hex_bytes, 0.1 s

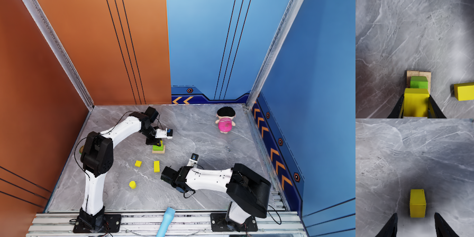R 61 837 340, 25 77 58, 92 0 -38, 53. L -115 821 515, 35 93 3, -3 4 -100, 30. Camera 899, -1 76 65, 100 1 0

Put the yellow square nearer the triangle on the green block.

8008008008008008006A68057FE7FB800800800CAA
